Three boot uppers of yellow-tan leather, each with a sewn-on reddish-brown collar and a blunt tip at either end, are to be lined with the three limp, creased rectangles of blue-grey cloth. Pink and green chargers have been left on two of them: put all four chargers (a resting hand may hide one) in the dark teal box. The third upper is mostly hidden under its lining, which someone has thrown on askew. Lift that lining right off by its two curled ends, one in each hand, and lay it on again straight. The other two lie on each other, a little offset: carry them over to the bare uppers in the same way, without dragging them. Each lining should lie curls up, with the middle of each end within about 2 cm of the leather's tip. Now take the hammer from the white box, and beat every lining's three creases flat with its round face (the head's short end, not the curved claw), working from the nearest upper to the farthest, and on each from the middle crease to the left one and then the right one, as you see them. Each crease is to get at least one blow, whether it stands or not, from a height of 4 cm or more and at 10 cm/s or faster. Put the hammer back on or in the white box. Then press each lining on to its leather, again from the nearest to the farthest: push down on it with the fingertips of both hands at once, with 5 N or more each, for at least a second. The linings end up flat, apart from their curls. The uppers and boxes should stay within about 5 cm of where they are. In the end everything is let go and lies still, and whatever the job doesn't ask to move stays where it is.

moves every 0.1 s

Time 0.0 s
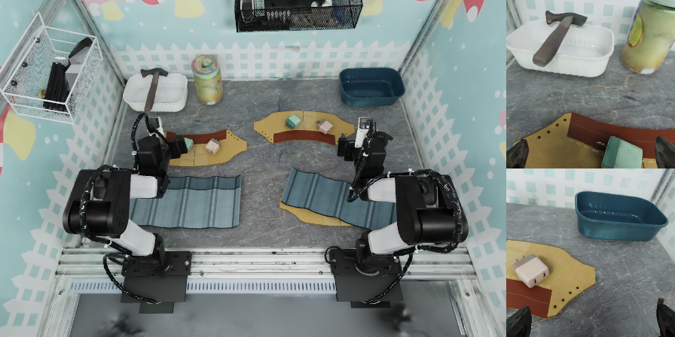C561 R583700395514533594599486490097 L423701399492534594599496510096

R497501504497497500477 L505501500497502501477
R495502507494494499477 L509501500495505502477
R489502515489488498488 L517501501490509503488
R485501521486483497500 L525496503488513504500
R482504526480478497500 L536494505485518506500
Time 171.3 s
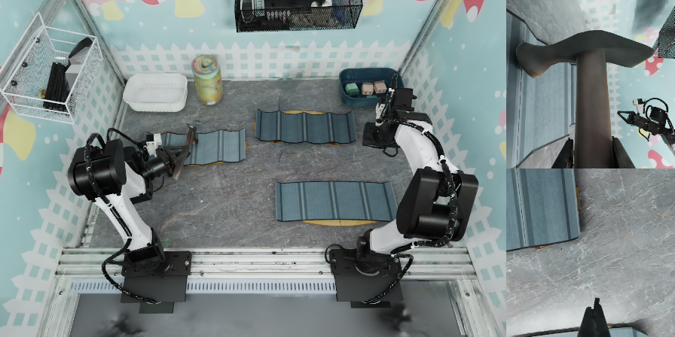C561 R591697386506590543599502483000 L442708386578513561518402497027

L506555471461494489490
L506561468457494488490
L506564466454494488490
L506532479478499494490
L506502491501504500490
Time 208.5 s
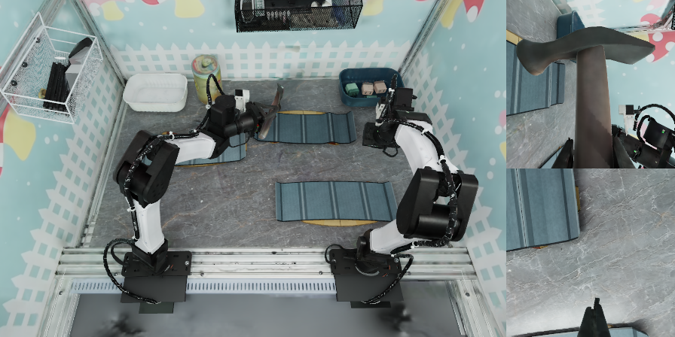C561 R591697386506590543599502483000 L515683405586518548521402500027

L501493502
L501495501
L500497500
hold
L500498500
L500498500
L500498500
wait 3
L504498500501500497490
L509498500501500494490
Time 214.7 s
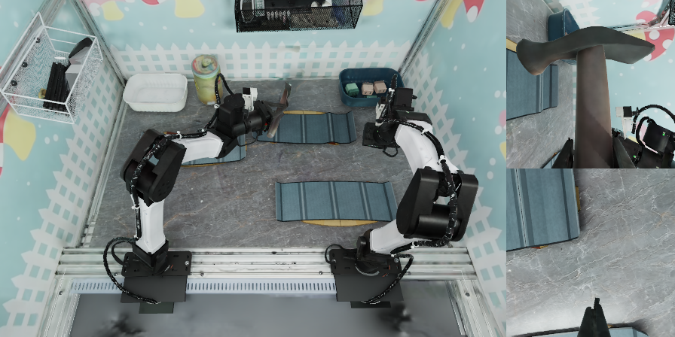C561 R591697386506590543599502483000 L524681405586516549520402496027

L575497495499500496490
L575497498498498496490
L572498500498497496490
L563501501496496497490
L556505503496495498490
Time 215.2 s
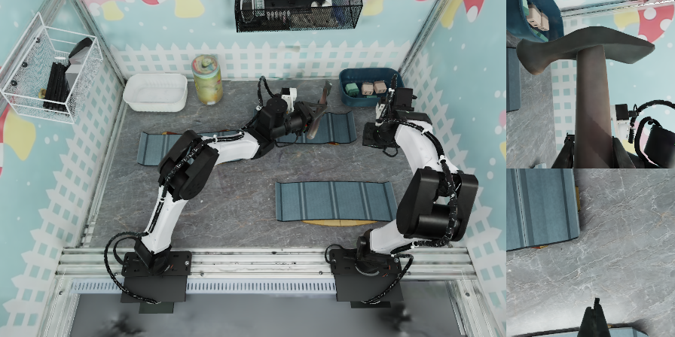C561 R591697386506590543599502483000 L551678402589509546514401493027

L545507502495496500490
L539508502495496500490
L529508501495497501490
L523507501496497501490
L515526500496498501490
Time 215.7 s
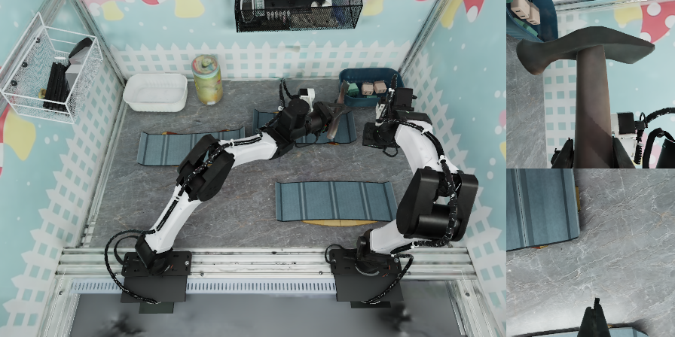C561 R591697386506590543599502483000 L566679403588508547512401494027

L510544501496498501490
L507560500496498501490
L506569499496498501490
L505570498497499501490
L505566497
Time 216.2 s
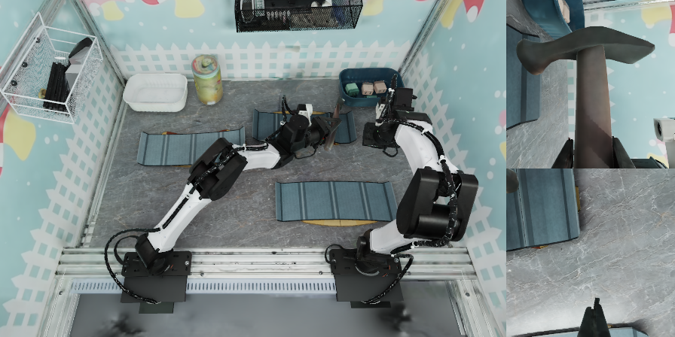C561 R591697386506590543599502483000 L567701404587512548515401497027

L502558495496499502490
L500551493493499505490
L495563489486499511490
L490588485479499518490
L488598483477498520490
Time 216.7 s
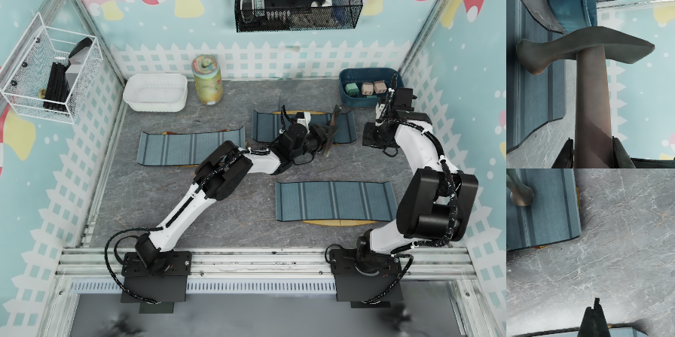C561 R591697386506590543599502483000 L567708403587512548515401497027

L485606481475498522490
L493564488485499513490
L501525494494499504490
L502479495497499502490
L502433496500500499490
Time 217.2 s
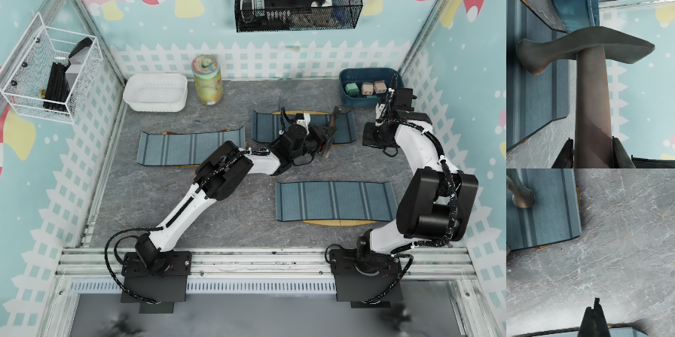C561 R591697386506590543599502483000 L566709403587513548516401498027

L495411496500500503490
L489390495501499504490
L490408495503500502490
L495442494502500502490
L499482497500500503490
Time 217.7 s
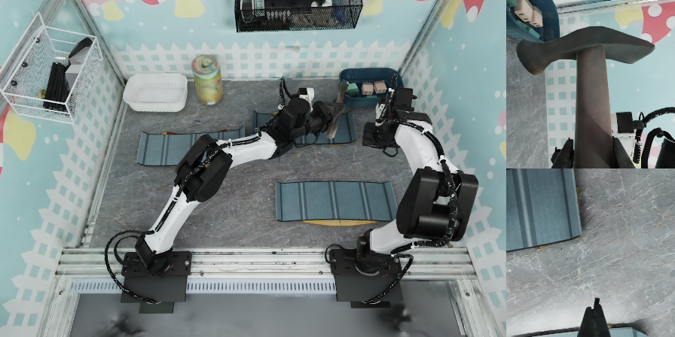C561 R591697386506590543599502483000 L564677402587509549514401493027

L501511499496500506490
L500515498495500507490
L501509499497499504490
L501504499498499503490
L502499499
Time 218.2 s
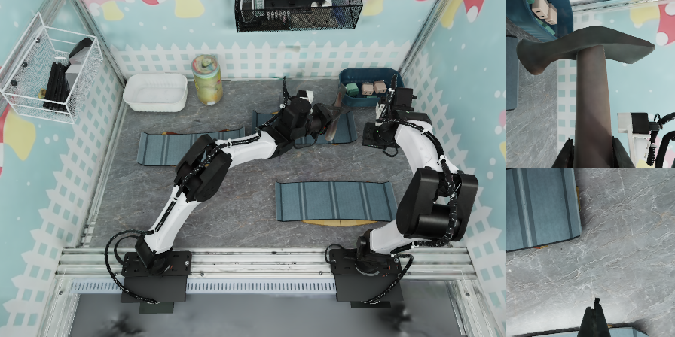C561 R591697386506590543599502483000 L564682402586518548521402498027

L502496500
L502493501
L501492502
L501494501
L500497500
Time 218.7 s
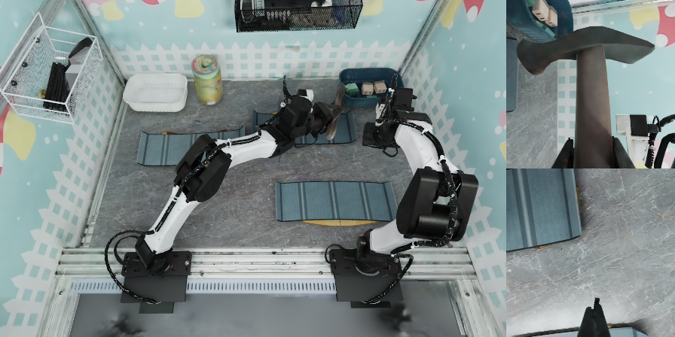C561 R591697386506590543599502483000 L564681402586518549521402498027

hold
hold
L490499501501500502490
L480499503502500505490
L460499504502499511490
L442496506503498515490
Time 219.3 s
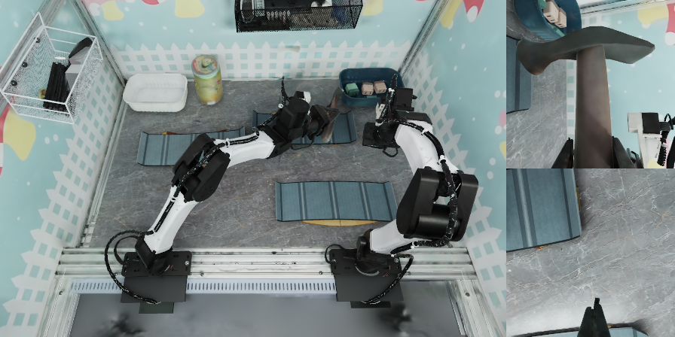C561 R591697386506590543599502483000 L559685402584524549528404498027

L422487511504497519490
L413480513506497521490
L409483511506498524490
L410493507505498527490
L411506501502499529490
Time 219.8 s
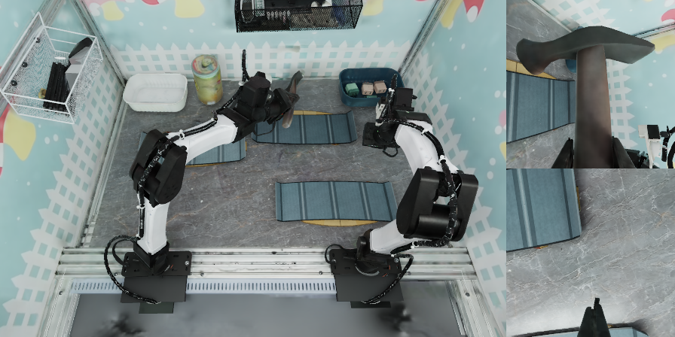C561 R591697386506590543599502483000 L526675411572537559551414493027

L412516498500500531490
L410521497498500532490
L408520497498500532490
L408517496498499532490
L408515495498499531490
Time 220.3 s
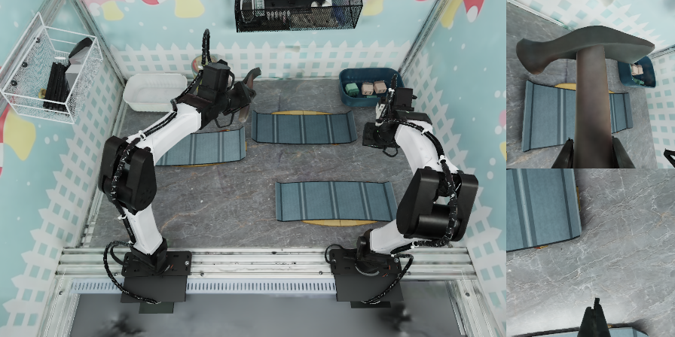C561 R591697386506590543599502483000 L492675416552556564577437492027

L409514495498499531490
L408514495498499531490
L408513496498498531490
L408509496498498530490
L410505498499499529490
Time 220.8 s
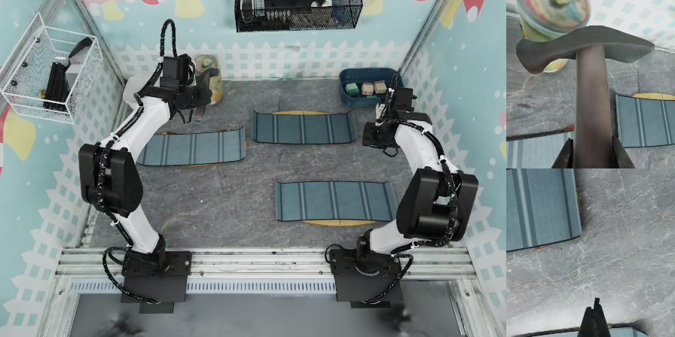C561 R591697386506590543599502483000 L456677419527569568595468496027

L411501500499499529490
L416498511500499526490
L421497522501499523490
L433503540499500517490
L443516553496501512490
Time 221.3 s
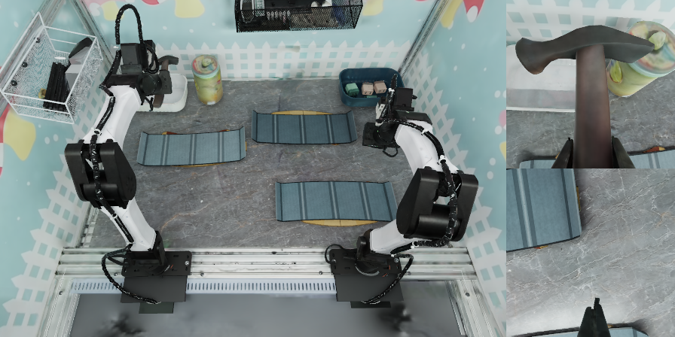C561 R591697386506590543599502483000 L423671431503568574600496499027

L454531558493501507490
L462539555491502503490
L469544544491502500490
L474546536492502497490
L482548521492502496490
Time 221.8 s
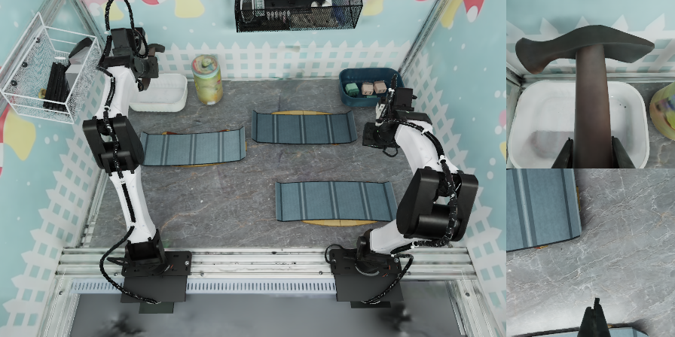C561 R591697386506590543599502483000 L407681456498568573600504499027

L487548513493501496490
L493543504493501496490
L496534502495501496490
L498522502497501496490
L499513501498500496490
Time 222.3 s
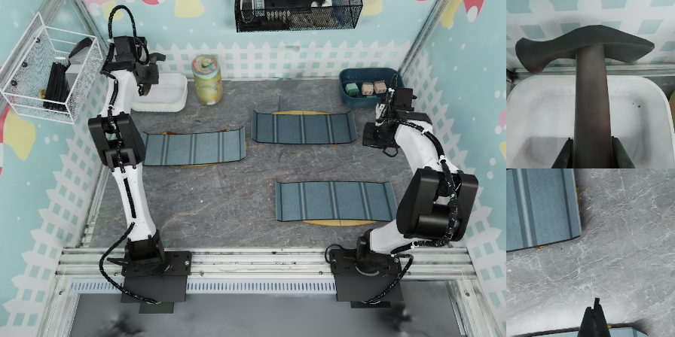C561 R591697386506590543599502483000 L404692458499572570600504497027

L499511500498500496490
L499511499498499496490
L499512498498499496490
L499512498497499495490
L499513497497499496490
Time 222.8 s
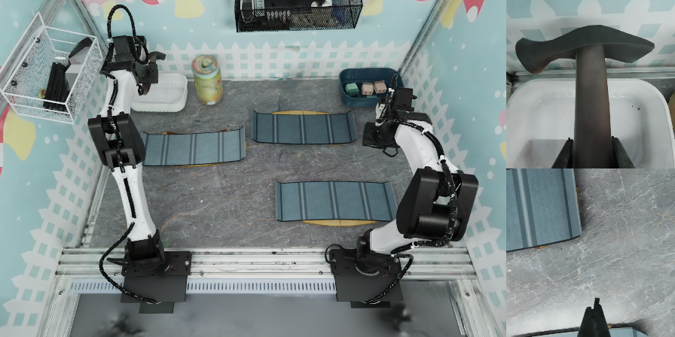C561 R591697386506590543599502483000 L404691459500571571600504497027

L499513497497499496490
L500510497497499497490
L501506497
L502505497
L502504497
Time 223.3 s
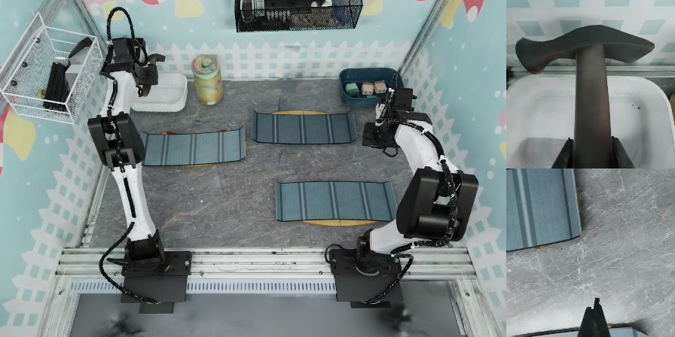C561 R591697386506590543599502483000 L403694459501572570600500498027

L501504497
L501504498
L501503498
L501502499
hold
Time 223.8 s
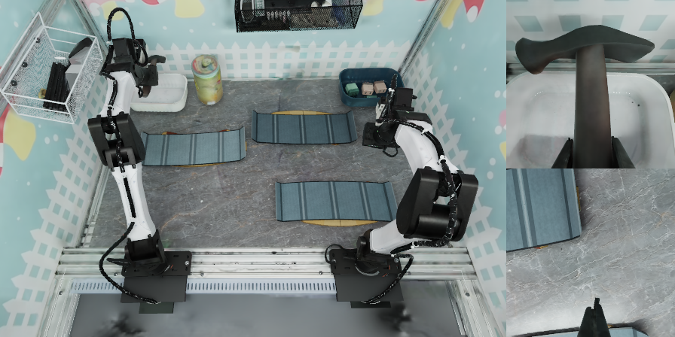C561 R591697386506590543599502483000 L403694458502573569600500498027

hold
hold
hold
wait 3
L498508502502500501490
L496516503504500501490
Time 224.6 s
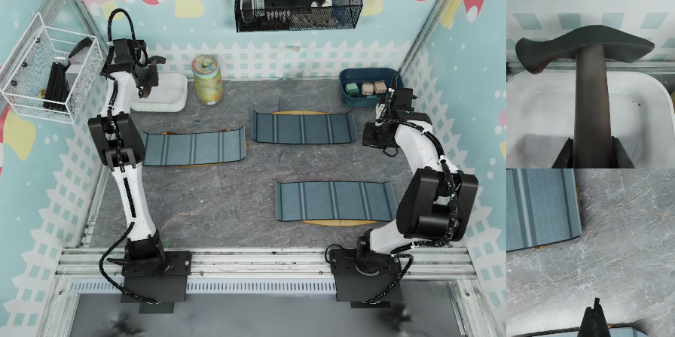C561 R591697386506590543599502483000 L403697458502573568600500498027

L494524504505500500490
L493517504506500501490
L492501509510500501490
L490492513512500501490
L491493509510500501490
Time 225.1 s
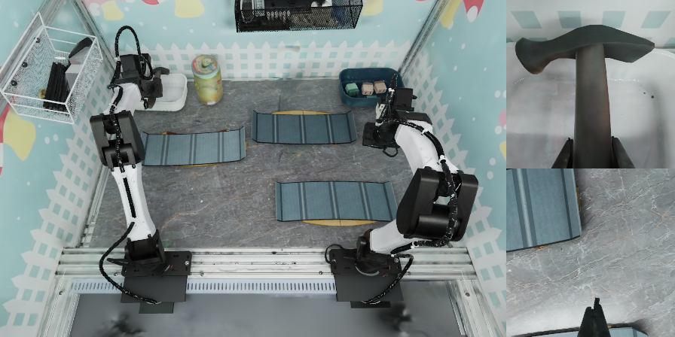C561 R591697386506590543599502483000 L403709458502572569600499498027

L492494506507500501490
L493495504506500501490
L494497502504500501490
L494500502503500501490
L494502501
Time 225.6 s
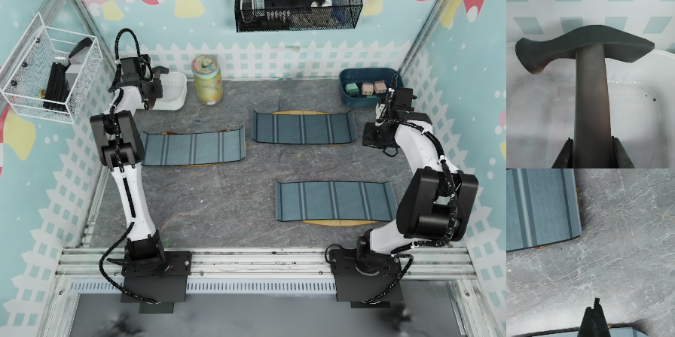C561 R591697386506590543599502483000 L403709459502570572600499498027

L494503500
L494503500
L495502500
L495502499
L495502499
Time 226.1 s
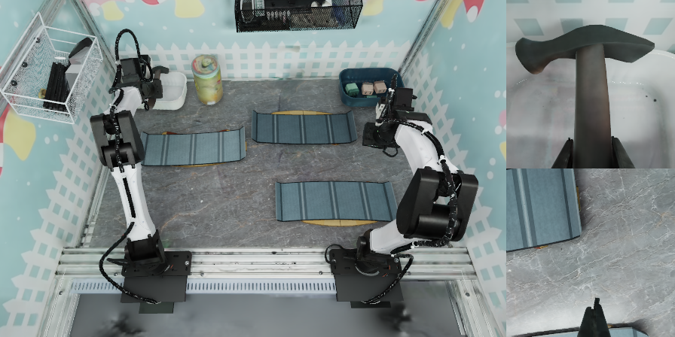C561 R591697386506590543599502483000 L402710460502569573600500497027

L495501499
L496501499
L496501498
L498501498
hold
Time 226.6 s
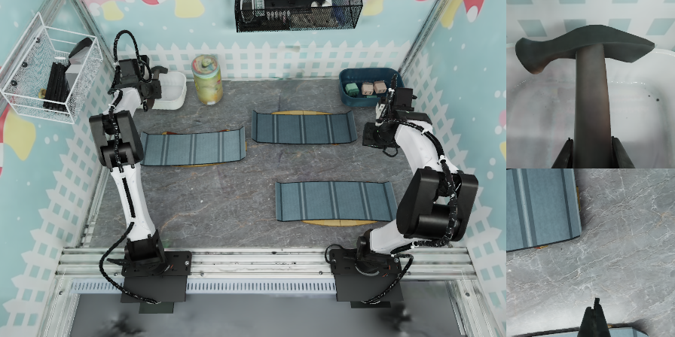C561 R591697386506590543599502483000 L401710460502568573600500497027

hold
hold
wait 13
L501500499500500500533
L501501499500500500533
L501500499500500500528
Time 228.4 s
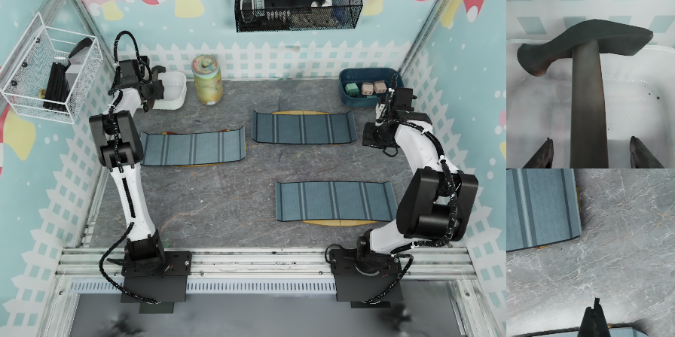C561 R591697386506590543599502483000 L401711459502568573600500497058

hold
L500498501
L500498501
hold
R499502491497501500500 L501490499
R498503482495501501500 L501480497
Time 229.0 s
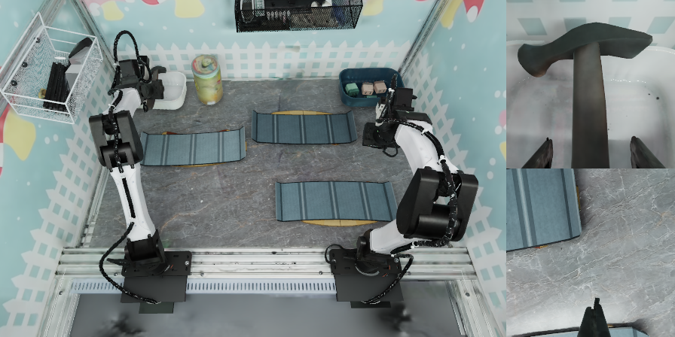C561 R591697386505591542599502483000 L401709459502568573600500497059

R496505464490501502500 L503465492
R495506450487502502500 L505454488
R493508434482503503500 L513453480
R492510424479503504500 L520457474
R493512422478503504500 L531467461497500499500
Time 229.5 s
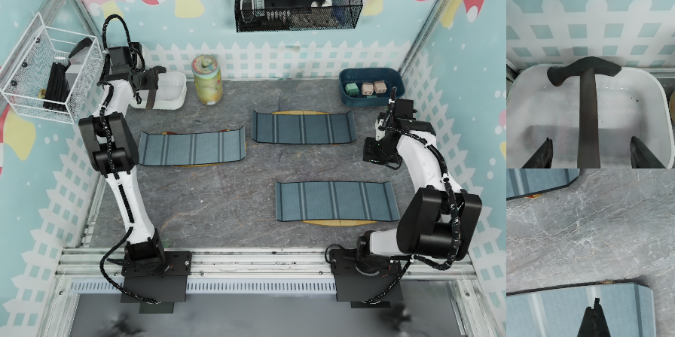C561 R588699368503596528598502482000 L403690453500565576600502498059

R494514424478504504500 L541476452495500498500
R494520437481503503500 L550491443494501498500
R495527447483502503500 L552498440495501499500
R497532463487502502500 L553505440495502500500
R500533476492502501500 L553506446495504501500
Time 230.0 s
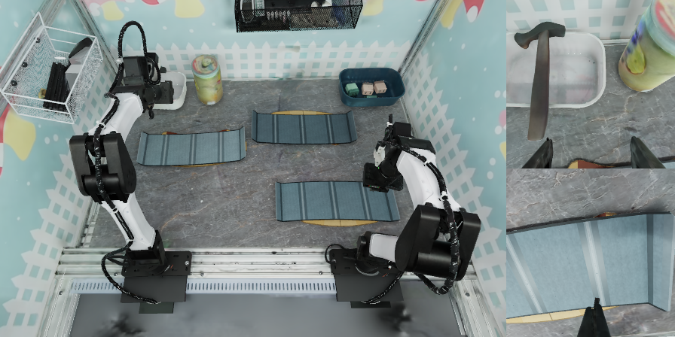C561 R586708348500600508598502479000 L423684428504569572600502493059

R501526489496501500500 L556508451494507503500
R502521497 L558511453492510504500
R503512500 L561517452489513506460
R503507499 L562522450486515508460
R502504497 L562525449484516509460
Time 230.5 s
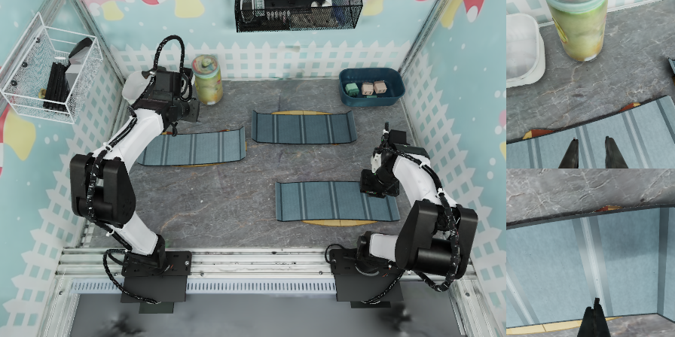C561 R586713347500600508598502479000 L450684410513574566596506474014

R502504496 L561526447483516510480
R501504495 L559526446483516511493
R501504494 L558526444483516511500
R501503494 L558523445483516511500
R501502495 L558520448484516511500
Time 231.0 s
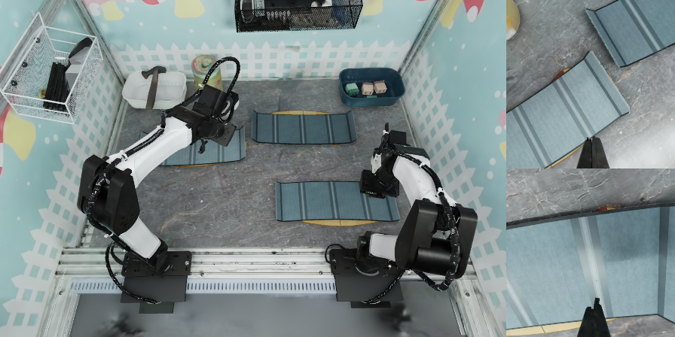C561 R586714347500600507598502479000 L478689390521585549585510448000

R501501497 L559519451484516512500
R500501498 L558525450483516513500
L557529448483515514500
L555529446483515514500
L555527446483515515500
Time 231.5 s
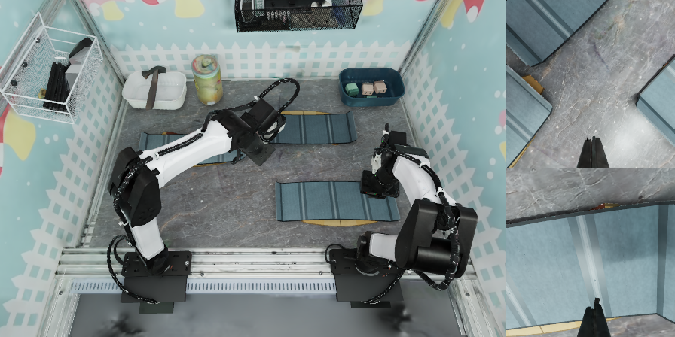C561 R586714346500600507598501478000 L505692372523592532567509426000

L555526447483516515500
L550526449484515514500
L544527449484514515500
L533527454485512515500
L527526460486510514500
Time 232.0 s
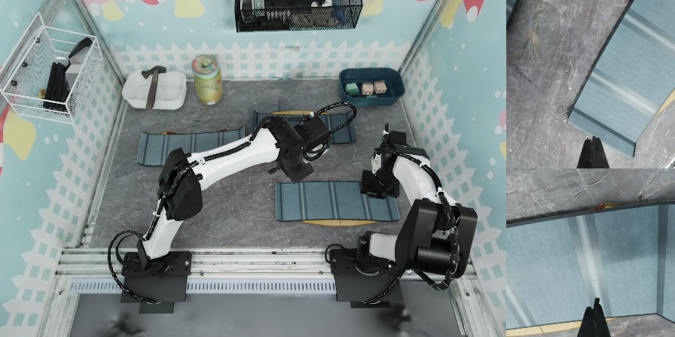C561 R586714346500600507598501478000 L530695356520597516549505413000

L518533465487509514500
L515539468488508515500
L507548474489506515500
L503554479490505514500
L495550484491503513500
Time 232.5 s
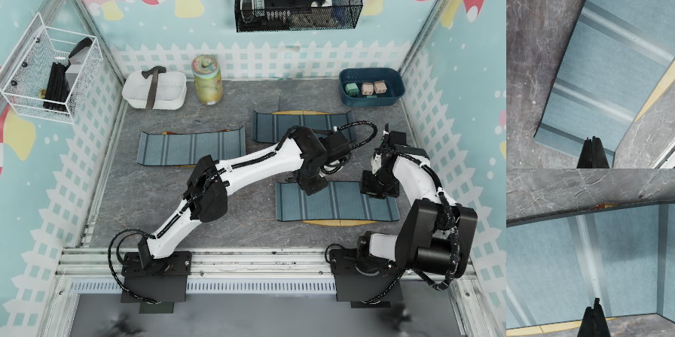C561 R586714346500600506598501478000 L538704349513599507542501409000

L494543489493502511500
R500511500 L494545490495501509500
R500523501 L494551491495501508500
R501534501 L494559491495501508500
R501536506 L497558492496501506500
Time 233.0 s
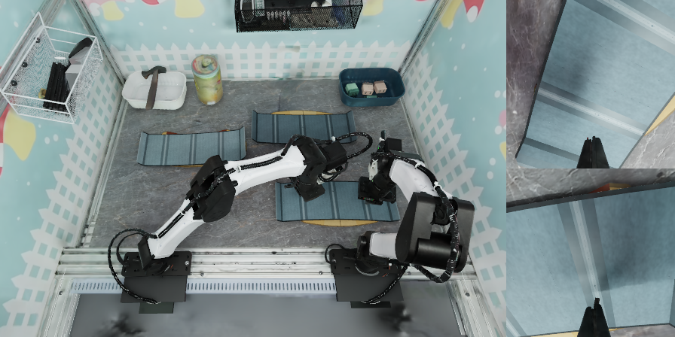C561 R586722343499600502598501478000 L537715348509599505542501409000

R502523508504500499500 L496552492496501507500
R502511508504500499500 L492546490495501509500
R500506503502500500500 L487545488494501512500
R499509498499500501500 L481547486493501514500
R498512493498500501500 L476551484492501516500
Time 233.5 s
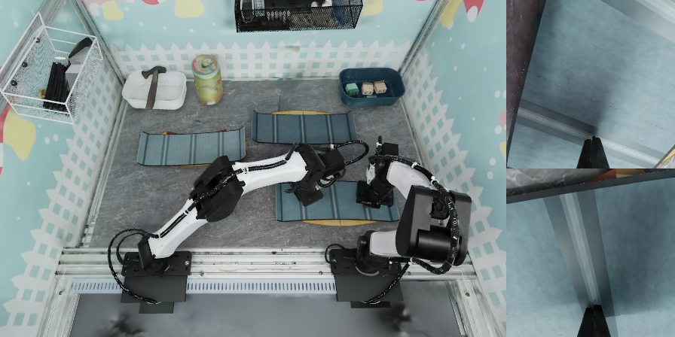C561 R586725342499600501598501478000 L536724348506600504542501409000

R497514489496500501500 L473552482491501517500
R497514489496500501500 L477543484493501515500
R497514489496500501500 L478542484493501515500
R497514489495500501500 L478542485493501514500
R498514489495500501500 L479542485493501514500
R498514489495500501500 L479542485493501514500
R498513490496500501500 L478542485493501514500
R498513490496500501500 L478542485493501514500
R498513490496500501500 L478542485493501514500
R497514489495500501500 L478542484493501514500
R497514490495500501500 L478542484493501515500
R497514490495500501500 L478542484493501515500
R498513490496501501500 L478542484493501514500
R498512490496501501500 L479542485493501514500
R498513490496501501500 L479542485493501514500
R498513490496500501500 L478542484493501514500
R498513490496500501500 L478542485493501514500
R498514490495500501500 L478542485493501514500
R497514489495500501500 L478542484493501515500
R497513490496500501500 L482533488494501511500
R498513490496500501500 L487524491496500508500
R500507496498501501500 L494512495498500504500
R501500501500501500500 L499500499500499500500
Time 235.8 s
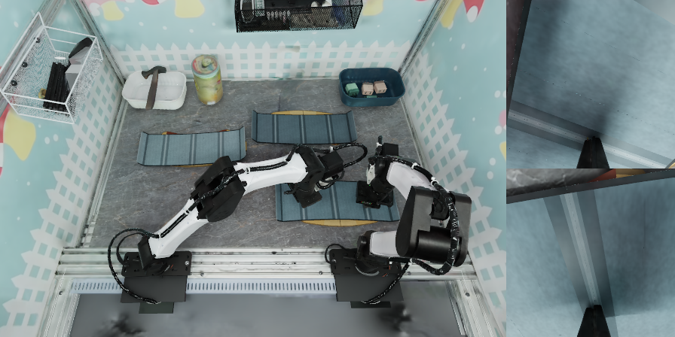C561 R586725342499600501598501478000 L536725348505600503542501409000

R500487501 L499484499
R500474502 L498468497500500499500
R501454503 L496449495
R501439505 L494435495500500499500
R495439503502499500500 L485439497499497501500
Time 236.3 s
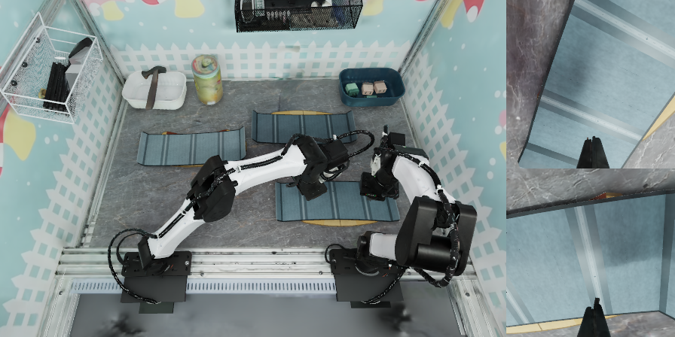C561 R586713345500600504598501478000 L539709349514599507542501409000

R488447499500498500500 L472453498497495503500
R478464500499496501500 L454476504496491507500
R472475504499494502500 L442491513495486508500
R462485513502493502500 L428503522494481508500
R454490521505492502500 L423507528495478506500
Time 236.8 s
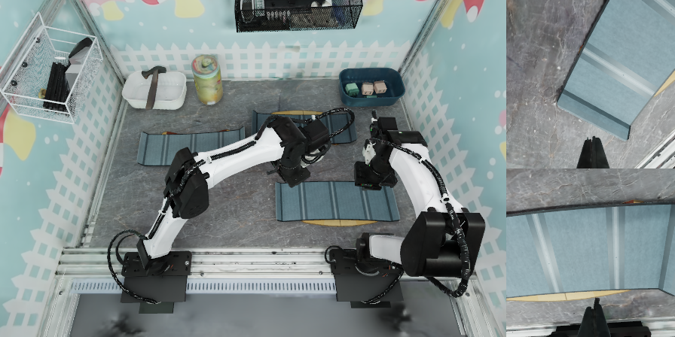C561 R576701347499600504599502489000 L521699354510599507554500416000

R441494531508489503500 L422507531496476503500
R433495540510488504500 L424506532497475502500
R428494547513488505500 L426505533498475501500
R425493551514488506500 L426506532497476501500
R424492552515487507500 L425507531496476502500
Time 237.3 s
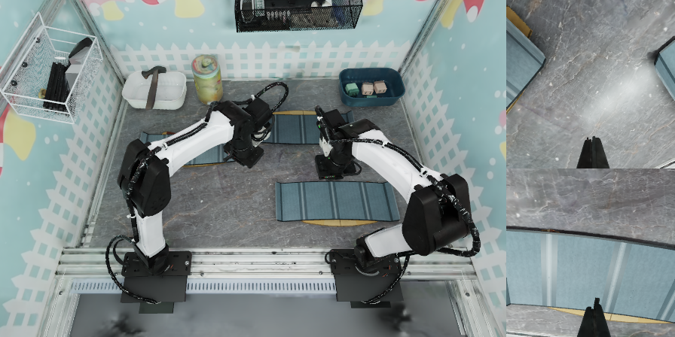C561 R552702356496600508599503511000 L492699368507599509577500436000

R423492552515486507500 L424508530496477502500
R422492552515486507500 L424508528495478502500
R421491551515485507500 L424508526495478502500
R421491551515484507500 L424507526495479502500
R420490550515483506500 L425508525494480501500
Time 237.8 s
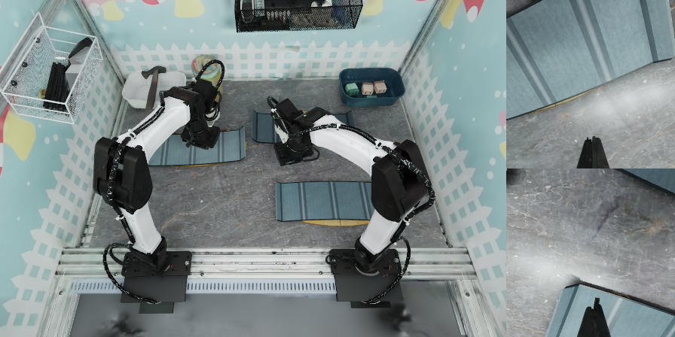C561 R523703372487598518594507533000 L459699383504599511594500467000

R420491549515482506500 L425508525494480501500
R420491547514480506500 L426508526493480500500
R424491544514481505500 L433509526493481500500
R428491541513481505500 L438513523491483500500
R436492535512483504500 L450522515490486499500
